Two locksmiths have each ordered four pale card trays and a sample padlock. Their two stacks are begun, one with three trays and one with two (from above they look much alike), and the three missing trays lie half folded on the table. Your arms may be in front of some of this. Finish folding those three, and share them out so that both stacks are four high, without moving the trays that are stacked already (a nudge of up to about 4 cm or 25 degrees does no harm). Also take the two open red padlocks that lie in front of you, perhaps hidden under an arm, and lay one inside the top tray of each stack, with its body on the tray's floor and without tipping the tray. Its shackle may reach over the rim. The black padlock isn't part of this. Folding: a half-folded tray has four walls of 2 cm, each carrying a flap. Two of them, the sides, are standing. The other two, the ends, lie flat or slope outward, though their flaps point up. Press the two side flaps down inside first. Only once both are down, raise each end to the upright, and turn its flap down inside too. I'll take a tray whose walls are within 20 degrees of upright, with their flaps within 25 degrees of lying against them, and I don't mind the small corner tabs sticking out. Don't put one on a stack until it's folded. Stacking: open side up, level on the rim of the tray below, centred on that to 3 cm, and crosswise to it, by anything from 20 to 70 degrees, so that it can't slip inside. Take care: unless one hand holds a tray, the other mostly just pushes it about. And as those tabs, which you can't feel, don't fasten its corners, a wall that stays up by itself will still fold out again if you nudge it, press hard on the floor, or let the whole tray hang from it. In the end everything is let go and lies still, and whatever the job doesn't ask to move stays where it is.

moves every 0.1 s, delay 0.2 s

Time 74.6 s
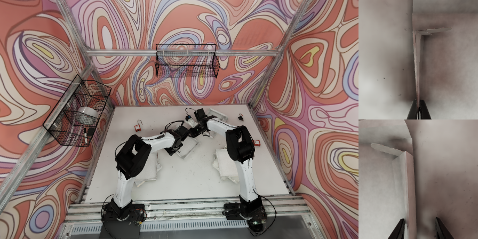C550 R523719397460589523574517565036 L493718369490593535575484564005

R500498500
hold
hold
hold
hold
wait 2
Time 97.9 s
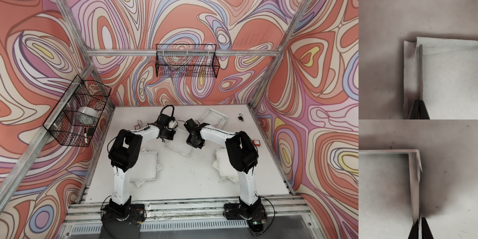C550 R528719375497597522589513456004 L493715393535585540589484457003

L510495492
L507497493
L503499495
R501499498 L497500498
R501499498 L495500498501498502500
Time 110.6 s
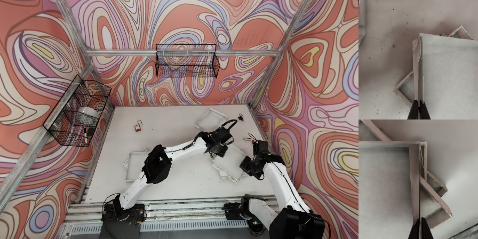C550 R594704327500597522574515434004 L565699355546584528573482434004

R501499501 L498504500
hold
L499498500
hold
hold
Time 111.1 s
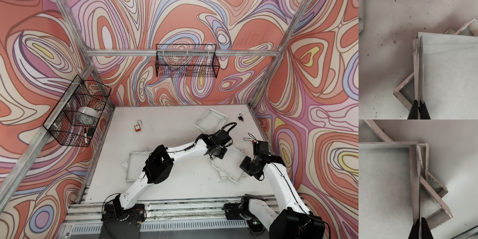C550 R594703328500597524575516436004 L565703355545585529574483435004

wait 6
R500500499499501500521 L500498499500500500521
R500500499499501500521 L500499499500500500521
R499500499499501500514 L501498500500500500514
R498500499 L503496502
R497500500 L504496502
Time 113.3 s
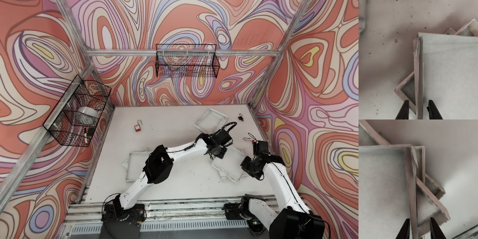C550 R595704328502597523574514434024 L564702355544585529575483436024

L500502500
L499502500
hold
hold
hold
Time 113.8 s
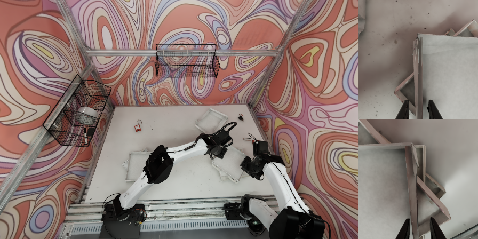C550 R594703328501597523574515434024 L565702355544585529575483436024

R500497500 L500498499
R500495500 L500497499
R500490500 L499491500
R500487500 L499485500
R499482505 L495478503
R498479509 L491475506
R497480523500500500500 L479477513
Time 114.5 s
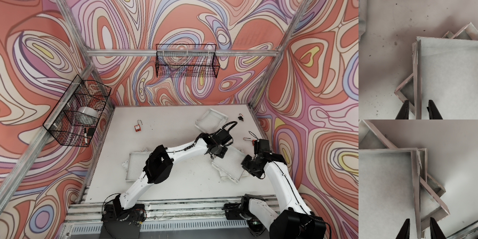C550 R594699329502597524574515435024 L565699355545584530575482436024

R496482533500500499500 L470477521500501501500
R494488551501501498500 L455479534
R494492564502502497500 L445476541501501499500
R495498578504503496500 L440473547502502497500
R497502587507504495500 L441473550504504494500
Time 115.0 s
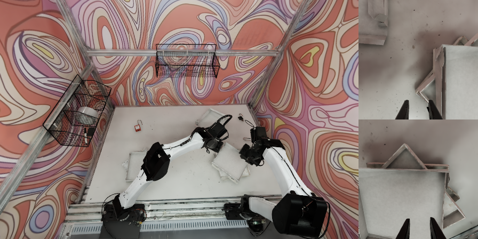C550 R591692344500597523576515437024 L554698366540587530577485439024

R497506592508504494500 L444479552505505493500
R497508593509504494500 L445487551505506493500
R498511590509503494500 L450492548505507493500
R498513585508503495500 L453495545505507493500
R499514574507503495500 L462495539505508493500
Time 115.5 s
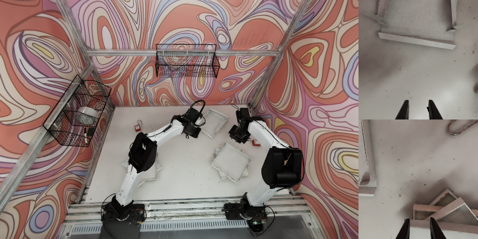C550 R586696380503596526577514437024 L526700390540586533580485442024

R499514567506503495500 L468499533504508494500
R501511550505503495500 L478504523503508495500
R502509539504502496500 L486509517501507496500
R504507524502502496500 L494507510501507497500
R505505517502502496500 L499503506501506497500
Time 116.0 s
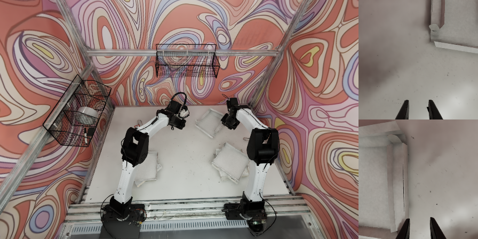C550 R584702404506595531576516438024 L510701404543583536579484441024

R505504508500502497500 L503496504501505496500
R505504503500502497500 L505492503502505496500
R505503501500502497500 L505492502501504496500
R505504500500502497500 L505492502501504497500
R505504500500502497500 L504492502501503497500
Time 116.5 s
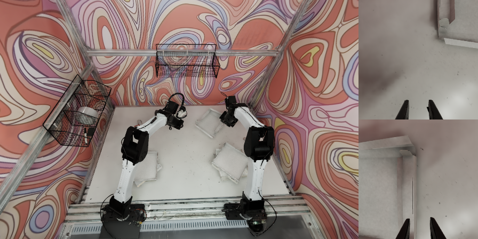C550 R584702409507594533576517438024 L508704406544583534577484439024

R505504500500501497500 L504493501501503497500
R504504500 L503495499500502497500
R503504500 L502496499
R502504500 L501497500
R501504500 L500497500
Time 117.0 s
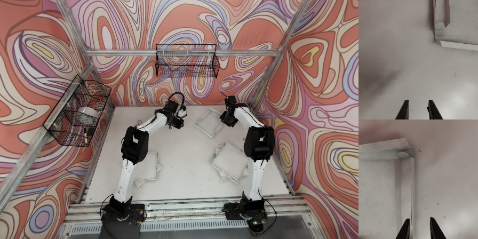C550 R585702409509594533576515437024 L509703407547581534575482437024

R500503500 L500497500
R500502500 L500498500
L500498500
hold
hold
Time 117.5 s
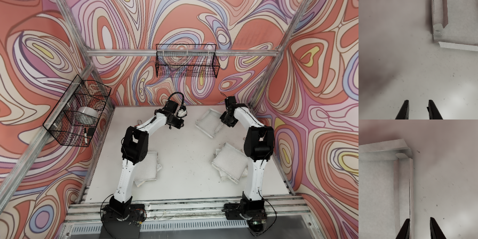C550 R585703409510594533576515437024 L509703407548581534575482436024

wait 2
R499503501
R499505501
R497510503
R495514505
R492516506
R491518507
R492516507 L499498500
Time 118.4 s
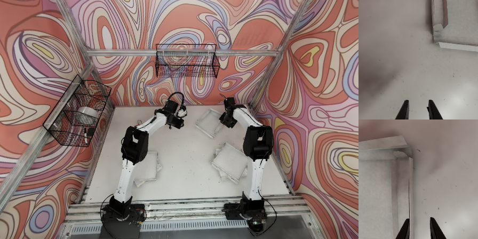C550 R584708410510594533576514437024 L509703407548581534575482436024

R494513508 L500498500
R496511507 L500497500
R496510506 L500498500
R497509505 L500497500
R498509503 L500497500
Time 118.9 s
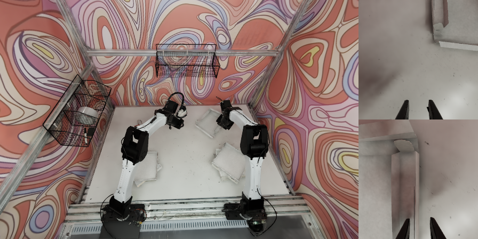C550 R582714412509594532577514437024 L509703407548581533575482436024

R499510502 L500497500
R500511500 L500498500
R500510500 L500498500
R500508499
R500504500
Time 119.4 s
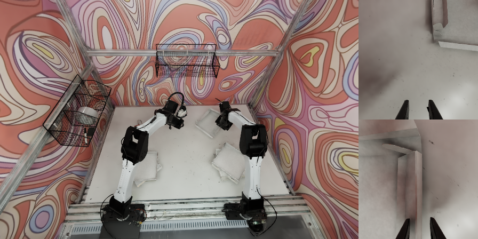C550 R581717413509594534577515437024 L509703407548581534575482436024

hold
hold
hold
hold
hold
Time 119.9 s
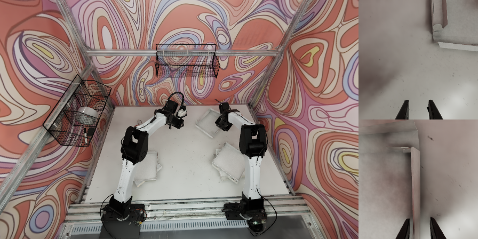C550 R581719412509594533576514437024 L509702407548581534575482436024

R500499500500501500494
R500499500500500500494
R500499500500500500488
R500499500500500500490
R500499500500500500492
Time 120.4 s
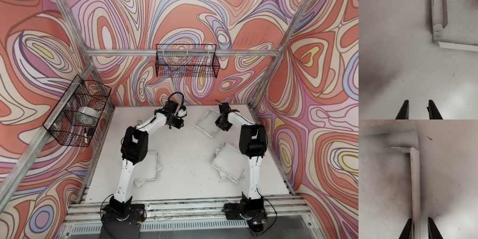C550 R581719412510594533576515437017 L509702407548581534575482436024

R500499500500500500494
R500499500500500500495
hold
hold
hold
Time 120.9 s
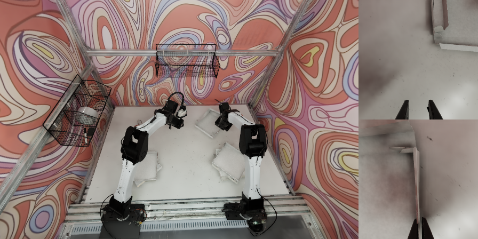C550 R581719412510594533576514437004 L509702407548581534575482436024

R500499500500500500504
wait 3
R499499500 L500500500500500500494
R499498499 L500500501500500500494
R495496495 L500500500500500500488
R491495491 L500500500500500500490
R484494483 L500500500500500500492
R478492476 L500500500500500500495
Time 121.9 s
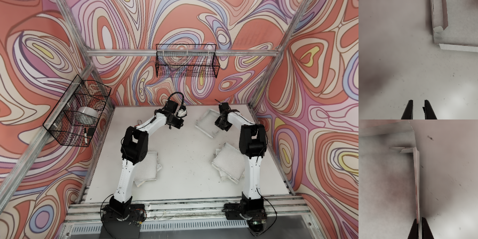C550 R580719412510594533576514436004 L509702407548581534575482436008

R469491467
R464490463
R461490459
R460490458501502502500
R461490459502503502500
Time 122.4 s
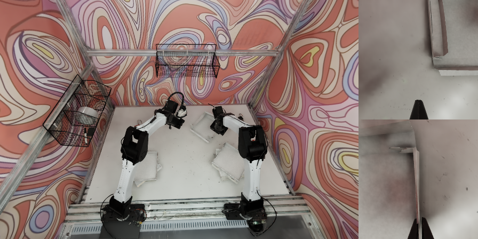C550 R570719402511594532577512437004 L509702407548581534575482436000

R462491460502503502500
R465491463503504502500
R468492465503504502500
R474493471503504502500 L501502500
R479494475503504502500 L502504500
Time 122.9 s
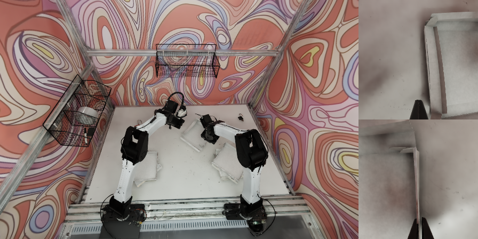C550 R552719384511594531578511438004 L509702407548581534575482436000

R486495482502504502500 L504511499
R491496486502504502500 L505517498
R496497491502503502500 L506521497
R499498492 L508522497
R500498493 L510519496
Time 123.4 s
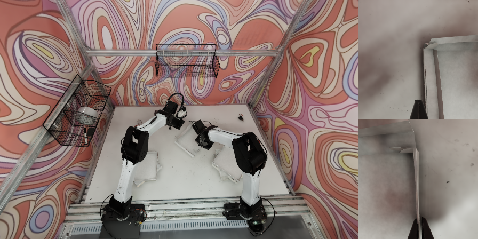C550 R545719378511594533576513436004 L509705406548581534576482437000

R501499494 L509518496
R501499494 L509516496
R501499495 L508514496
R501499495 L507514497
R501499495 L505515496
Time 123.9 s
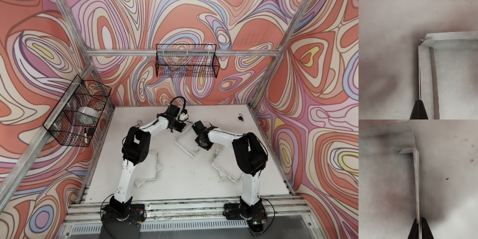C550 R545719378511594534575514436004 L512709404548580535575482436000

R501499495 L504514498
R501499496 L503513498
R501499497 L502511499
R501499498 L501511499
R501499498 L501511498
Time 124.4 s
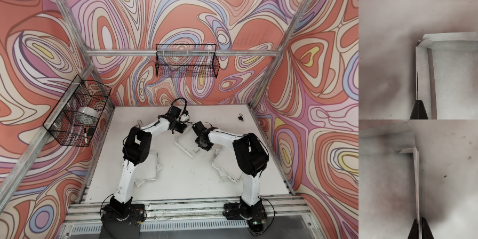C550 R545719377511593534575515435004 L514710404548580535575483437000

R501499499 L501511498
L501511498
L501510498
L501510499
L500510499
L500510499
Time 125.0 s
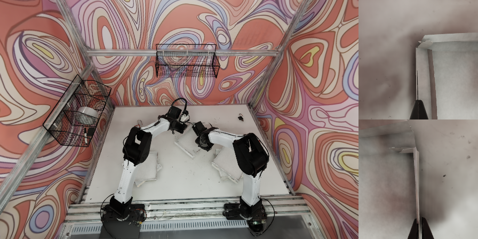C550 R545719376511593534575515435004 L514710404548580535575483436000

L499509499
L499507499
L500503500
hold
hold
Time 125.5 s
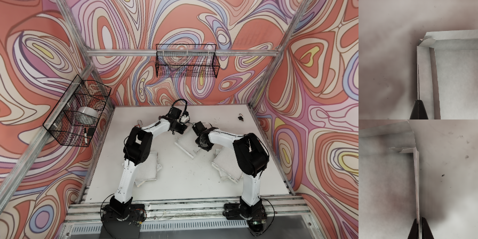C550 R545719376511594533575514436004 L514712403548581534575482437000

hold
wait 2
L499499500500500500522
L499500500500500500522
L499500500500500500514
hold
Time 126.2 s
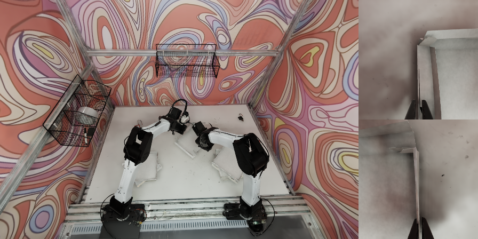C550 R545719376511594533575514436004 L514713403548581534575482437022

L498501499
L496502498500499500500
L495505497
L495505497
L495505498500498500500
L495505498
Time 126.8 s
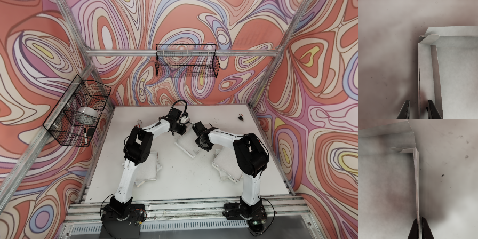C550 R545719376511594533575514436004 L514714403548581534576482437022

L495504499
L496503501
L497501502
L498500503
L498501501
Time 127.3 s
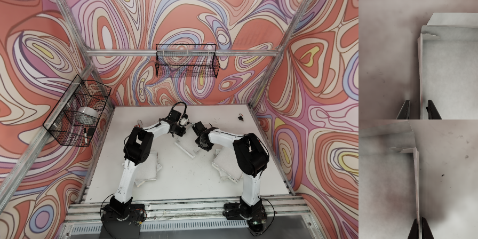C550 R545719376511594533575514436004 L513717402547582534576482438022

hold
L498501500
hold
hold
hold
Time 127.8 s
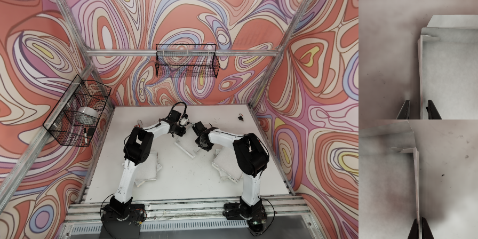C550 R545719376511594533575514436004 L513717402547581534576482438022

hold
L499499501
L499498501
L499498501
L499498501
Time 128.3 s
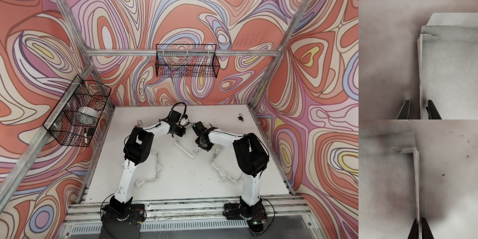C550 R545719376511594533575514436004 L513718402547581534576482438022

L499498501
L499498501
L499498501501500500494
L499498501501500500494
L500498501501500500489
L500498501500500500491
L500498501500500500493
R502501498 L500498500500500500495
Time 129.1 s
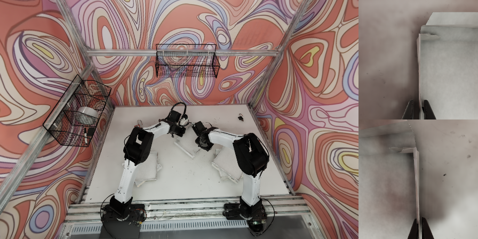C550 R544718376510594534575515436004 L513718402547581535576482438007

R502501498 L500498500500500500495
R502501499 L499498500500500500495
R502501499 L500498500500500500504
R502501498 L500498500
R501501498499501499500 L500498501501501501500
R500501498499502499500 L501498501501503501500
R500501497499505499500 L503498502502505502500
R498500496499507499500 L505498503503508503500
R497501495499511499500 L508499505504511504500
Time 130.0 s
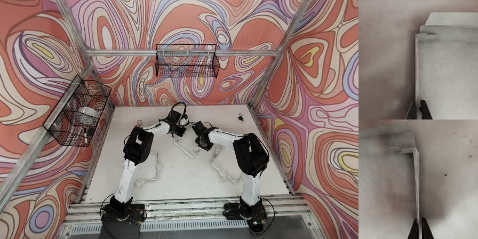C550 R544718376510594534575515435004 L513718402547581535576482438007

R497502494499513498500 L510502505505514505500
R496504492499516497500 L512507505505517506500
R494508490498518497500 L514511505505519506500
R494511490497519497500 L515512504504520506500
R495514490496518496500 L514511502504519505500
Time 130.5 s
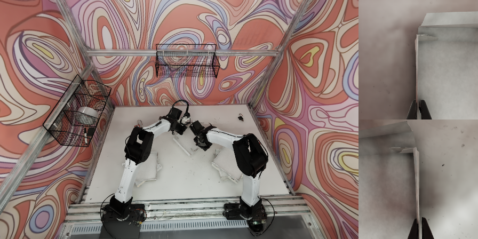C550 R541715375513593534563518425004 L515715405548581534567492426006

R496513490496515496500 L513511500503517504500
R497512491497513496500 L512510499502515503500
R500512492497511496500 L511510498501512502500
R501512494497508496500 L510510497500509501500
R503513494497505496500 L508511496499507500500
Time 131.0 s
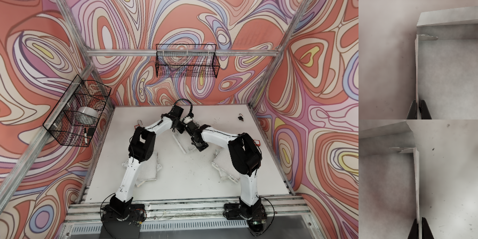C550 R538715374518593531550518415004 L517715408548582531554500416006

R504513496497504496500 L508511496498505500500
R505513497497503496500 L508511496498504499500
R505513497497502495500 L507511495498503499500
R504511497498502496500 L506510495498503499500
R504506499499501497500 L504507497
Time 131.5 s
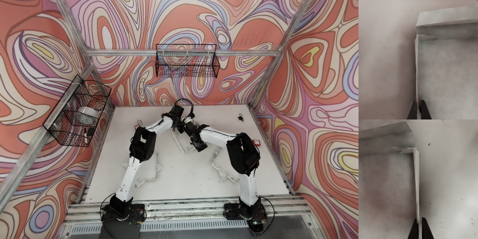C550 R538717373520594528546517413004 L518716408549582529549501413006

R503500501 L502505498
R502499502 L501502499
R502499502
R502499502
R501499502
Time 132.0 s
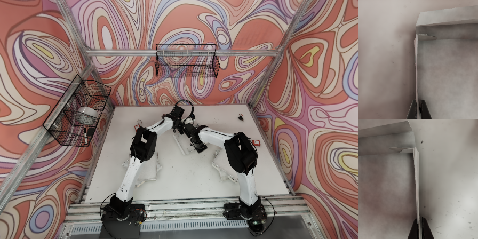C550 R538719372522594527545514412004 L519717407550582527548500412006

hold
hold
R501500501501500499524 L500500499499499501517
R501500501501500499524 L500500499499499501517
R499500500500500501515 L499500500499499501512
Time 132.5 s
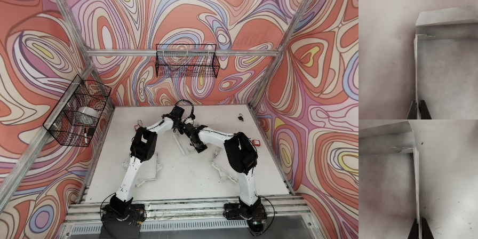C550 R539718373524593528545514412012 L519717407551582527547500412011

R496502498 L499500502
R496502498498499503500
R496502498498499502500
R497500497498499502500 L499499501499499499500
R497498497498499502500 L499496501
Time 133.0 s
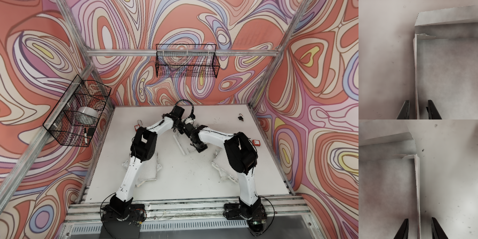C550 R540718373525592529546515412027 L519717407550582527548500412022

R497493497 L499491502496499497500
R498488497 L500486502494500496500
R501479498499496502500 L497479502490497494500
R503471498500493502500 L491477499487494493500
R508463500501486502500 L484476494484487493500
